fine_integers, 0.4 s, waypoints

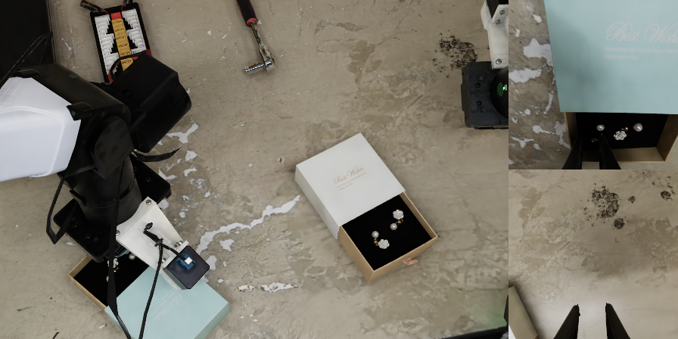R 267 -338 91, 45 -6 -89, -14 -99 0, 27. L 207 79 41, 1 -1 -100, -62 79 -1, 18. Camera -120 4 725, 49 -10 -87, -20 -98 0
26721,-33823,9136,30169,-2193,7256,2674,20744,7897,4086,-10225,29663,-225,1761

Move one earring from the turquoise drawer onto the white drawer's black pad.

26707,-33846,9192,30184,-2179,7259,2760,20417,8366,2897,-10335,29729,159,1900
